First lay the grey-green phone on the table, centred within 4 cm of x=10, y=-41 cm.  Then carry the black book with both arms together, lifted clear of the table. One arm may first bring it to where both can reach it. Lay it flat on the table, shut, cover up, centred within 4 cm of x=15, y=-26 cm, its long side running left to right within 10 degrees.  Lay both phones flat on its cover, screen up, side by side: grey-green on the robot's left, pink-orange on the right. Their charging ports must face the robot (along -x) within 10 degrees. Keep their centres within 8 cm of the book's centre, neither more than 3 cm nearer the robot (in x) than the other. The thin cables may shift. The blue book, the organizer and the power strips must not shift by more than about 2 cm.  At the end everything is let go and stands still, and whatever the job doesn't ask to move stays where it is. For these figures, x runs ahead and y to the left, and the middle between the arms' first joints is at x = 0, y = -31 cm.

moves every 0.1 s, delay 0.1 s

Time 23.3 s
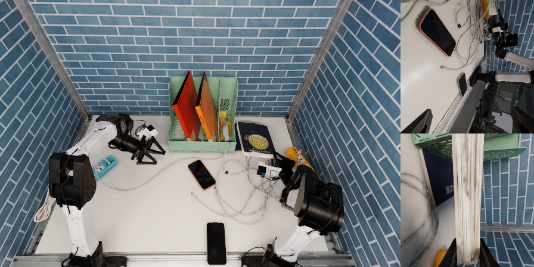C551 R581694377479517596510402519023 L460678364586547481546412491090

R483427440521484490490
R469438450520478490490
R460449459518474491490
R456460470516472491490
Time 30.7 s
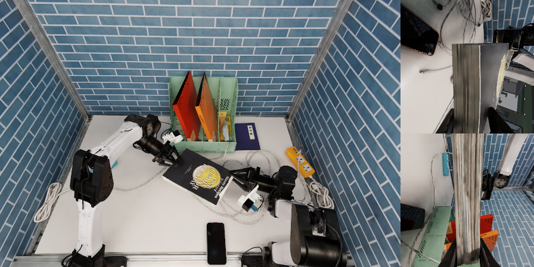C551 R527678347405503531498400502023 L480680357580548463543412481036

R476513492501491498490 L475516476500490497500
R472512494503490497490 L471515477504489496500
R476509497505492497490 L475514483507490497500
R475510499505492496490 L476515485507490497500
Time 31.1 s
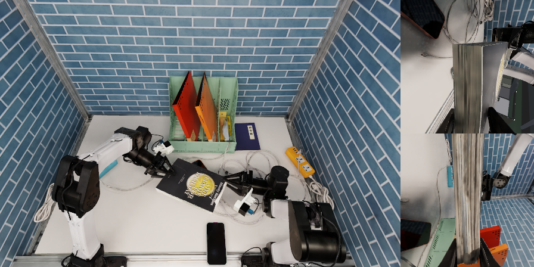C551 R519683342402505519497400506023 L471686346584544468543410491036

R474511499505491496490 L474516484507489496500
R474510500505491496490 L475514485507489497500
R473511499505491497490 L475515484507489497500
R472512498505491497490 L474516483507489497500
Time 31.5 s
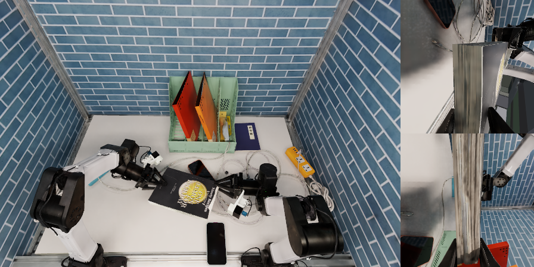C551 R512687340401507509493400505023 L464691339588541478541409495036

R473512498504492497490 L475516483506489497500
R472513498504491497490 L475517483506489497500
R472515498504491497490 L475518483507489498500
R473515498504492497490 L476518484506489498500
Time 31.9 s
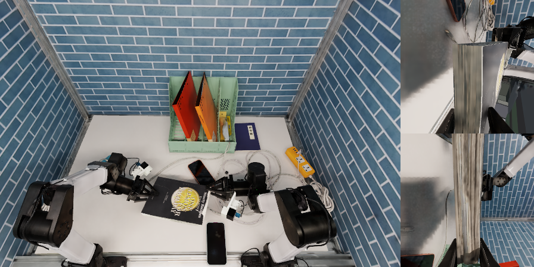C551 R504692337401510498490401504023 L456697331591539488539408500036

R473519497504492497490 L477523484506490498500
R473524497504493498490 L477527484507491498500
R479519499504495498490 L483521489506493499500
R485523500505497499490 L488524494507495499500
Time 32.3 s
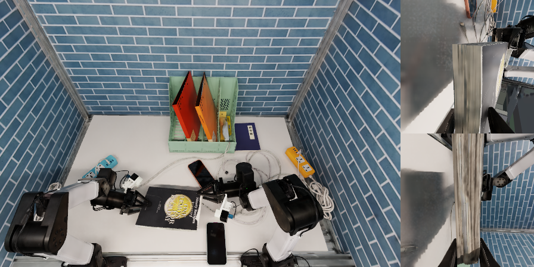C551 R496698335401512488487401504023 L450705324593537497537407504036

R489528501505499499490 L491528499507497500500
R491525501504499499490 L493525499506498500500
R492526501504500500490 L494526499506498500500
R494523501505500500490 L495523501507499500500
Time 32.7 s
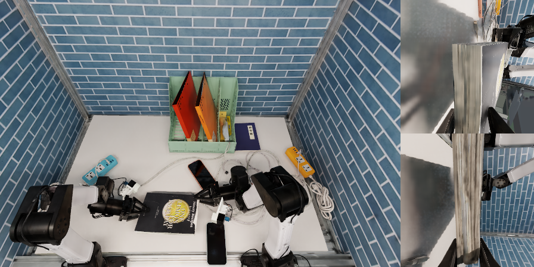C551 R495705335402513487487401503023 L449712323593537498537407504036

R494521501504500500490 L495521500506499500500
R494515501504503498514 L498513494505495500500
R494510501504505497509 L500506490506492501500
R494509501504506496508 L500503489505491501500
